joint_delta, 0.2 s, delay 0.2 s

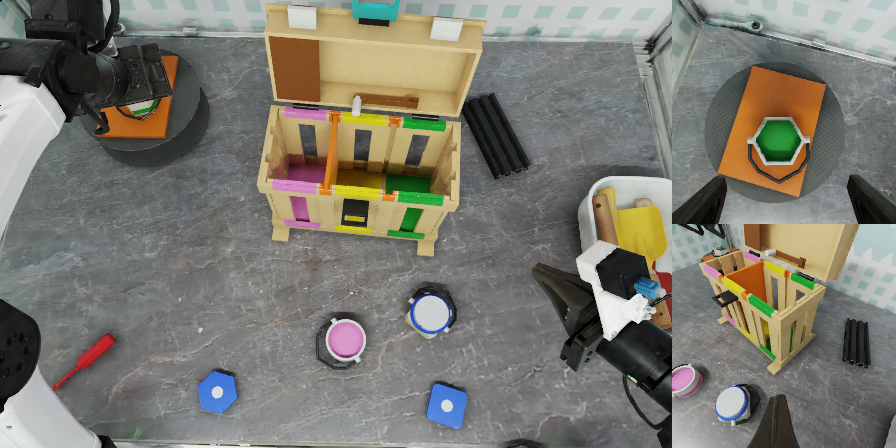R joints -7 39 32 -25 -41 -24, 249 -226 208, 72 57 -40, 62 -78 2, 0. L joints -2 117 107 -46 -9 -14, 523 317 165, 54 15 -83, 28 -96 0, 86. Camera 122 1 729, 33 2 -94, 3 -100 -1

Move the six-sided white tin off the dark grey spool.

L515543544464513503501
